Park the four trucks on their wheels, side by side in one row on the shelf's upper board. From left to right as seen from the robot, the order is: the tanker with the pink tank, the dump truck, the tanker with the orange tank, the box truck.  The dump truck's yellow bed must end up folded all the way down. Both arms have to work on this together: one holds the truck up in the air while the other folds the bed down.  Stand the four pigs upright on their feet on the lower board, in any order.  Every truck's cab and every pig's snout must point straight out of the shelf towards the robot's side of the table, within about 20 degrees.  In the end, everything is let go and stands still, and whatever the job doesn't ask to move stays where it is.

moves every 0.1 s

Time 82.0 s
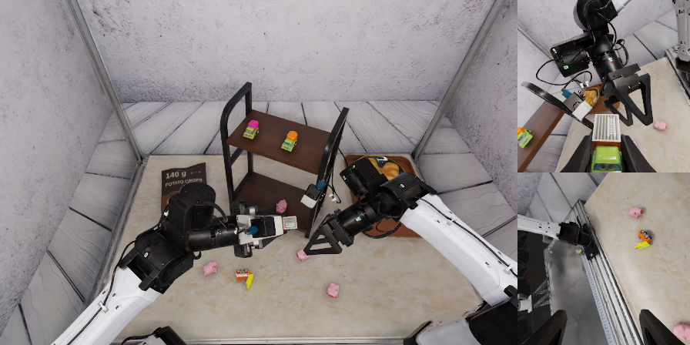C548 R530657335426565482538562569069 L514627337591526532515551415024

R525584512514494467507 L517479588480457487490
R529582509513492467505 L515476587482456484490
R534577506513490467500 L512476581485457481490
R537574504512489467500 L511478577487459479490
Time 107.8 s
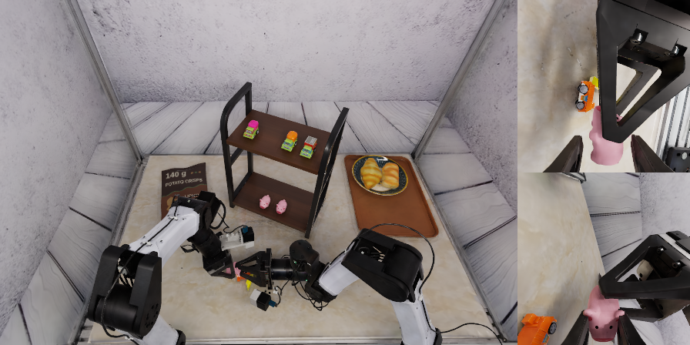C548 R485700341401511506491403524024 L481699342545587481523468408043

R500504506494504498500 L492483498496497501500
R498508512487508496500 L496473505494489499500
R497510517482511495500 L500468510493482498500
R496510523478515495500 L512460517490471494500
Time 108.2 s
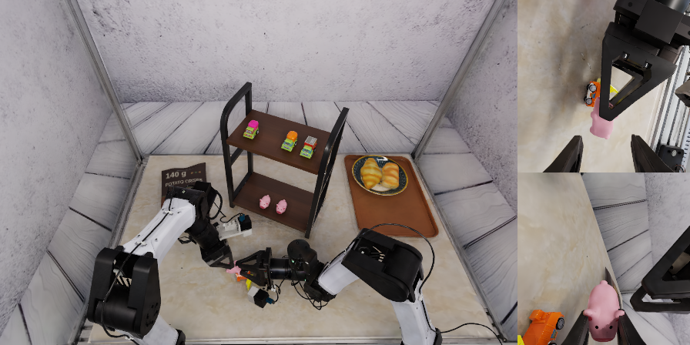C548 R485702344402516511489407534024 L481691346547587485532467411043

R496509527475518495500 L523456520487464490500
R497509528474520496500 L532450520483459486500
R498508528474520496500 L538446519480457482500
R499507526474521497500 L542440516477459479506
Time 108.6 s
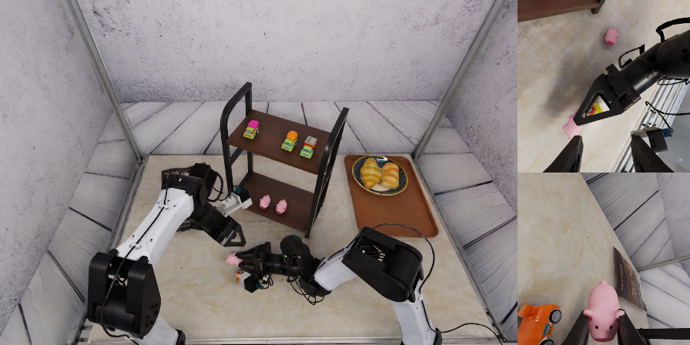C548 R484706352406525524493417556024 L488677354560580496559452434044

R499506525475521498500 L544435513475461477506
R501504524476522499500 L543429509473464475505
R502502523477522499500 L542426505471467474500
R503501523478523500500 L540422498468471473500
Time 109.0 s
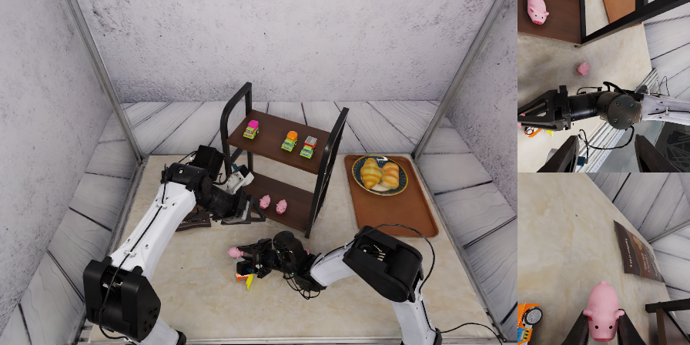C548 R485710359414535537503432573024 L501658357576565503563428472050

R504500522478524500500 L538420494465475473500
R506497522479525501500 L535418487464480473500
R507496521480526502500 L532418482463484474500
R510494521481527503500 L525427478467490478500
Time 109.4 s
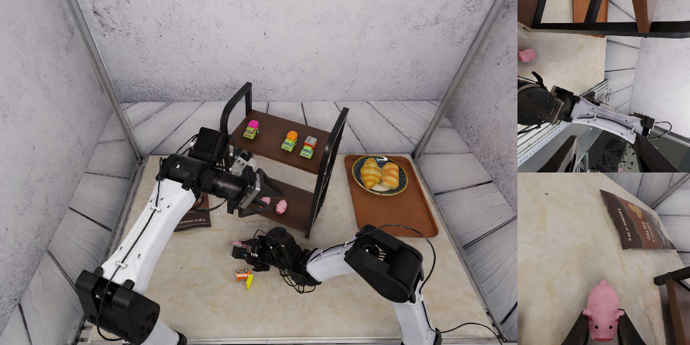C548 R487712366425545548520447582024 L511636354589546502546412512050

R511493521482528503500 L520434477472494481500
R513492520483529503500 L513451482482497486500
R514490520484530504500 L509465486490499490500
R517488519485531505500 L505478491496500494500
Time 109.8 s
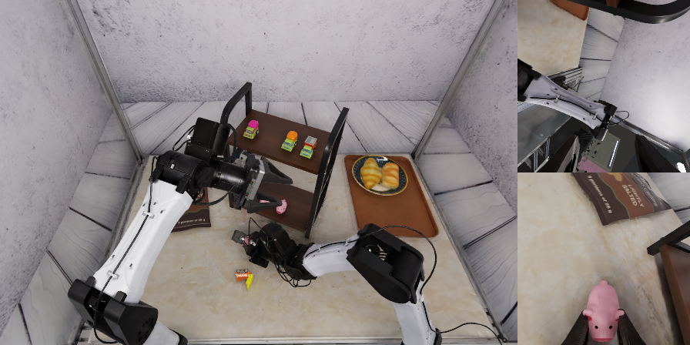C548 R490713372439554558543461581024 L515623350594535499534411532050

R519486518487532505500 L504485495500501495500
R522484517488534505500 L503488497502501496500
R523482516490534505500 L502490497504502497500
R525479515492535506500 L502490497504502497500
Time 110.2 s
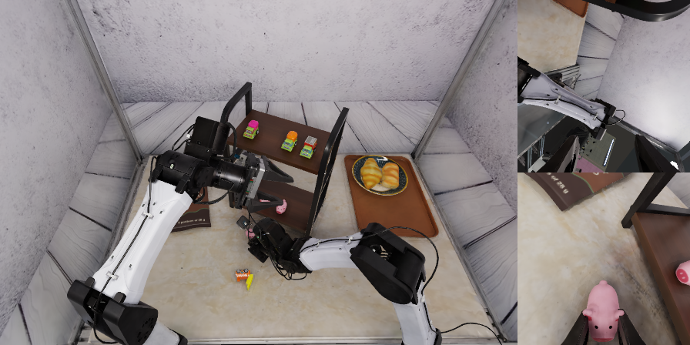C548 R496712378458561567567471569024 L515622349594534498533412534050

R527478513494535506500 L502490497504502497500
R529475512496536506500 L502492497504502497500
R531472511498536506500 L501494498503501498500
R533468509501536507500 L501496499
